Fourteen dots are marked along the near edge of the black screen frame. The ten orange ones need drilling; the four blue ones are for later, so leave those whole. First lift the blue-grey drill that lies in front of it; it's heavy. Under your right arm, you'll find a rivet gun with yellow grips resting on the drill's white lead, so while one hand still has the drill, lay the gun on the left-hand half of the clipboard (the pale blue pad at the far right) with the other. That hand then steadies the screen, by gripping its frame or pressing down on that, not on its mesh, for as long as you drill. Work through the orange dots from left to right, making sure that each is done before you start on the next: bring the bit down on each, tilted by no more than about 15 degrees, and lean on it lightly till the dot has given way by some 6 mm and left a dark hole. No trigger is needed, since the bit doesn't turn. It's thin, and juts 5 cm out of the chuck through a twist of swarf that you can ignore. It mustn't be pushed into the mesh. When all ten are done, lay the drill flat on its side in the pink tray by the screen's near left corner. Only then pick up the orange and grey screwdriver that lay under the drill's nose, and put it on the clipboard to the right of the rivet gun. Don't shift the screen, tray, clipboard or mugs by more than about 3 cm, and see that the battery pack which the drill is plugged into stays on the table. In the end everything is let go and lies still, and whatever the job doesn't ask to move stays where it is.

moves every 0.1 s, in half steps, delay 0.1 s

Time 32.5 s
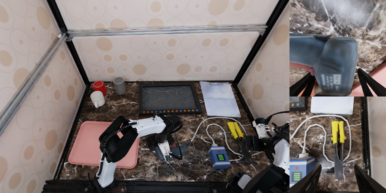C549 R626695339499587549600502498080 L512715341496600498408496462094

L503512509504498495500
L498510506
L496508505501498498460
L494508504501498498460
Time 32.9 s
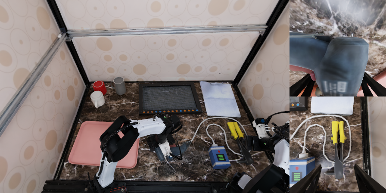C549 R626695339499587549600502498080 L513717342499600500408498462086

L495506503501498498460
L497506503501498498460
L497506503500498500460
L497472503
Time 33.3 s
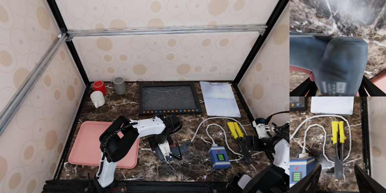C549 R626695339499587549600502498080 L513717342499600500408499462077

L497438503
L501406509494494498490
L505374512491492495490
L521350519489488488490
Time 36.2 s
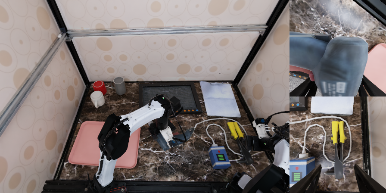C549 R626695339499587549600502498080 L514693346504599490411499454077

hold
R501528509500500500490
R503556518500498500490
R503568518500498500495
R500578521500498500494
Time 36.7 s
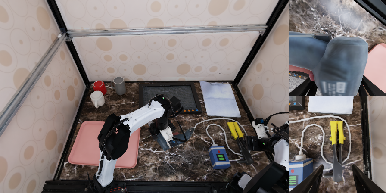C549 R627700340499587548600502498070 L514693346504599490411499454077

R504572527503500497494
R506570527
R505564523
R508554521506500496500
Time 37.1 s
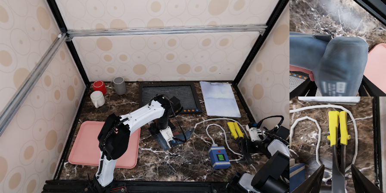C549 R626711342497588547600504499065 L514693346504599490411499454077

R504550520506500496500
R501532515504500495500
R499518510
R500504506
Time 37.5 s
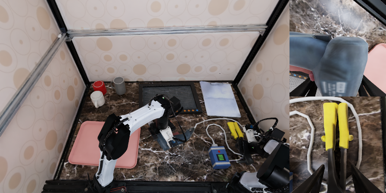C549 R627719344499588548600502499065 L514693346504599490411499454077

R497506501
R493508496499500502460
R491508495499500502460
R489510494499500504460
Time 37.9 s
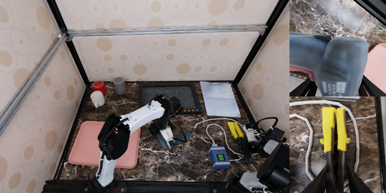C549 R628718345500587549600500498037 L514693346504599490411499454077

R492508493497498501471
R492508493497498501482
R492508493497498501482
R492508493497498501482
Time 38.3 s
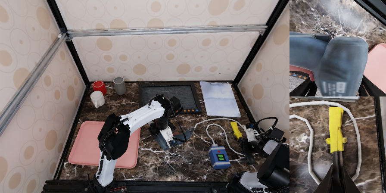C549 R628718346501587550600500497019 L514693346504599490411499454077

R492470499
R492432504
R493396510
R501366523
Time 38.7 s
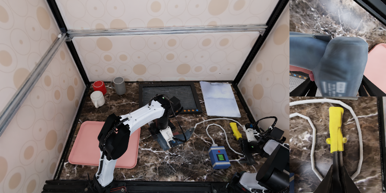C549 R626716344499589546600502498019 L514694346504599490411499454077

R512384535511500497490
R514414534514500496490
R511448525513502498490
R508458521513502498490
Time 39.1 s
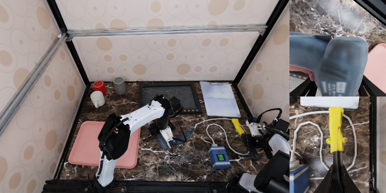C549 R626706344498590543600503499019 L514694346504599490411498454077

R514454530516500495490
R518452535520500492490
R518452535520500492490
R515460530517500493490
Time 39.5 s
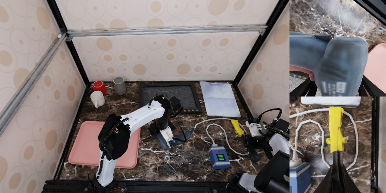C549 R626705344498591542600503499019 L514694346504599490411498454077

R507474523514500496490
R502488513509498499490
R499496508
R499498504
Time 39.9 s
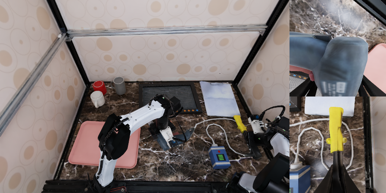C549 R627701347500588547600501498019 L514694346504599490411498454077

hold
hold
hold
hold
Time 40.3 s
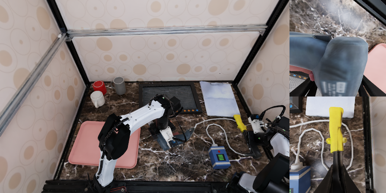C549 R627701348500587549600501499019 L514694346504599490411498454077

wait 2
R493504527
R484504556499502502490
R481506580
R492504590498510499490
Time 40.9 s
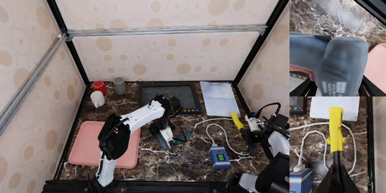C549 R624701352496587549600503503019 L514694346504599490411498454077

R502500593499514496490
R507498595500516494490
R505498594501516492490
R504500592501518492490
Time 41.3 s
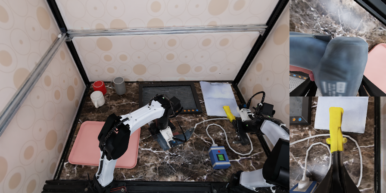C549 R619702366495588548600504504019 L514694346504599490411498454077

R504502592501518492490
R506502592500516494490
R505502594501516492490
R505500594501516492490
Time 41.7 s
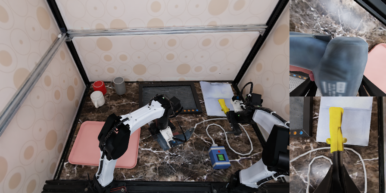C549 R616702379495588548600504502019 L514694346504599490411498454077

R503502594501514492490
R503502594501514492490
R502504591499514491490
R501506587499514491490 L498490508498492493490
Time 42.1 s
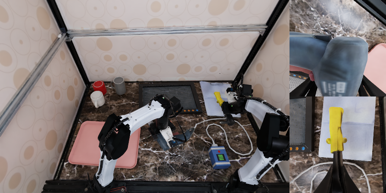C549 R612702396496587549600504500019 L514694346504599490411498454077

R500508584497514491490 L495478515494486486490
R501510582496514492490 L496468520492480479490
R503520581494514492490 L496456526490474472490
R504526579494514492490 L501446523490474467490
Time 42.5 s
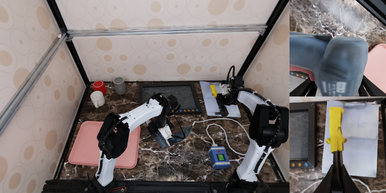C549 R609702411497587550600504499019 L512694349506599488414499449077

R507532570495514490490 L509438518491476463490
R513552557495512490490 L515428518491474457490
R519568546495512490490 L519416519493474451490
R524564535495512490490 L522414516496476455490
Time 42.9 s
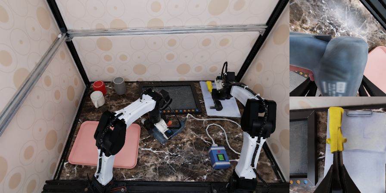C549 R606707423497587549600505498019 L509693353515597483422501437077

R526558525497512489490 L523406520498474449490
R524544523502510488490 L524400523497472444490
R524522523506510489490 L525396527494468439490
R522520518504508489490 L523394533495466437490
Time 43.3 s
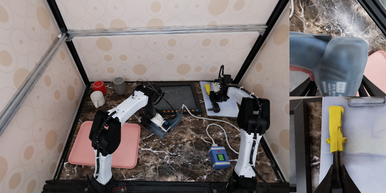C549 R606715425498588547600505496019 L507688358529594483434507425077

R522516511501508490538 L525394533494466435490
R521516507501508490538 L529392533495466431490
R522518505499508489528 L531390533496468427490
R518534483489508490500 L532390531494470427490
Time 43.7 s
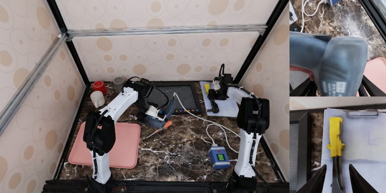C549 R607713430498585553600504496055 L504682364546588487453512413077

R516512469483508493500 L534392530498476428490
R512482464483506494500 L537392529501482431490
R505450464486504498500 L538392527503486432490
R504446470490502497500 L541394517507494439490
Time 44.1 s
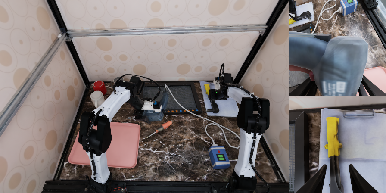C549 R608712429502586551600502494056 L502679369561579491472511405077

R490442474498486499494 L536388524509490434490
R478446478503472503494 L532380531509486427490
R468466481504458506490 L526372542507484418490
R461488483506450506493 L523362554509482415490
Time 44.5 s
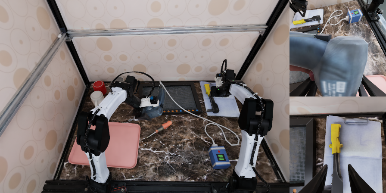C549 R607704428498585553600502500048 L501677373571571495486507401077

R459506483506446508490 L522354562514486412490
R470510482504460506493 L528358543520496425490
R471506486506460506500 L527352540523500423490
R470506490510456507494 L521350545522502419490
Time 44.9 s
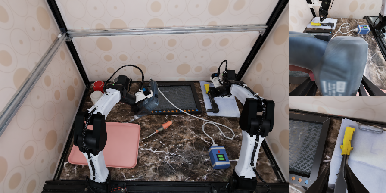C549 R601703428484582555597505522037 L499674382582557506508500400077

R476504490506464506494 L521358532527508429490
R472508489506460506500 L512352540530506428490
R481514488503470505493 L514356528537512438490
R474518489504464508493 L507358536535514436490
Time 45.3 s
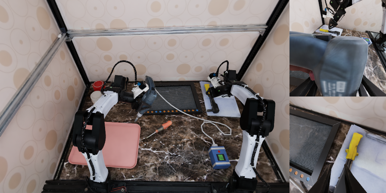C549 R597701428472578556592505539030 L498672389590542514520490403077

R471522493506458508500 L500354546538514434490
R465528493507450511493 L494356559540512433490
R460532493507446511493 L487368565541510440490
R470532488501460509500 L492384546541514450490
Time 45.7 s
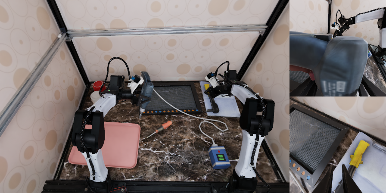C549 R593701430460573555583504556020 L497666397594525521527481406077

R470530482501460509494 L490390545543512457490
R471528480499462510494 L486392542546510462490
R473528481499462510500 L484390537551508466490
R481532479495474509500 L487392521556508476490
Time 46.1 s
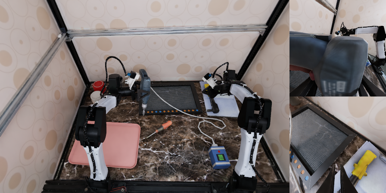C549 R589701431450570551573502569013 L496665404596513524527470409077

R479536474493470508495 L489392507561508482490
R476534476495468509495 L495390496564508489490
R475534479494466511500 L497390489568508492490
R481536473491474510500 L500396487567508494490
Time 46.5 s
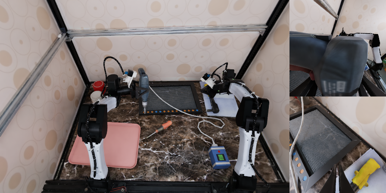C549 R586701432441566547561499579007 L495664409597505524524463410077

R482534471491474510493 L499400491566506496490
R480532470491474510493 L498404493566504498490
R479532474493472510500 L497410497562502497490
R477534474493470510500 L496414499559500498490
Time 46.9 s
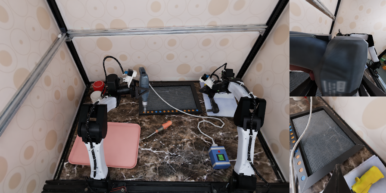C549 R583702432435564542552496586000 L495662407598503521521466408077

R483536469488478511500 L496420501556498497490
R490534467486486510500 L496434501547496498490
R494532467482492509500 L496448499539496498490
R495528471485494508500 L498458499530494499490
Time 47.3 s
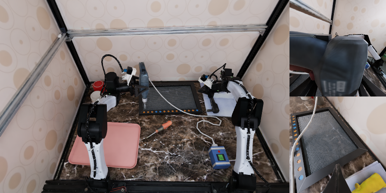C549 R582702432431562537544495590000 L495657408598499520519479404077

R498528472485496508500 L499464497523496499490
R498528474485496508500 L498470499517496499490
R497528476485496508500 L498476499513496498490
R497526482488498505500 L500484500507496498490
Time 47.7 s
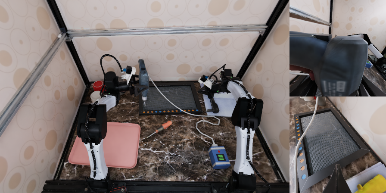C549 R581703430429562534542498591000 L495653407598497519519488403077

R499514489493500502500 L499494504
L501504504
R502494501 L500510506492496499490
R500496500 L500510506492498499490
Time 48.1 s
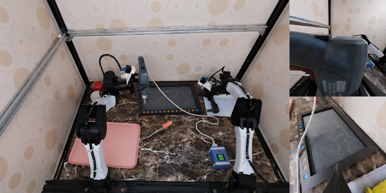C549 R581706429428562531541503591000 L495651406598496519519493402077

R500494500 L500510506492498499490
R500494500 L500510506492498499490
R501492503 L500510506494498500490
R501490504 L500510506494498500490
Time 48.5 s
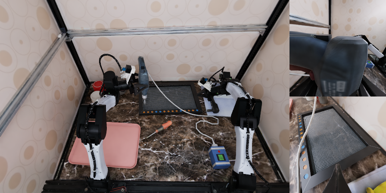C549 R581707428428563530541504591000 L495651407598496519519492402077

R501490504 L501510504
R501490504 L501508503
R501490503 L500506500
R501490503 L500506500
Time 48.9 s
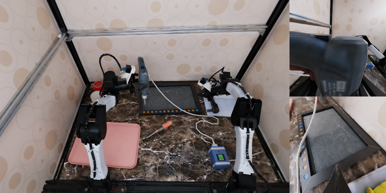C549 R581707428428563530541504591000 L495651407598496521520490403077

R501492503 L500504500
R499490502 L501504498
R499490502 L501504498
R502492501 L501504498
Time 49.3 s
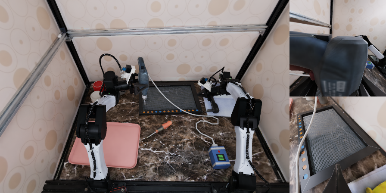C549 R581707428428562531542503591000 L495651407598496521520490403077

R502494501 L500504500
hold
hold
hold
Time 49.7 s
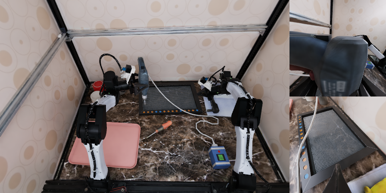C549 R581706429428562531542502591000 L495651407598496521520490403077

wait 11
L499526502
L497550501
L497550501
L497566501
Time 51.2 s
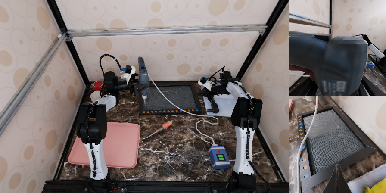C549 R581706429428562531542502591000 L495653407598496520520492402077

L496570501
L496566501
L496550499
L496544499
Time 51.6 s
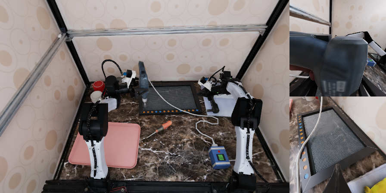C549 R581706429428562531542502591000 L495659408598496520519491402077

L495538496
L495538496
L495542496
L497544497
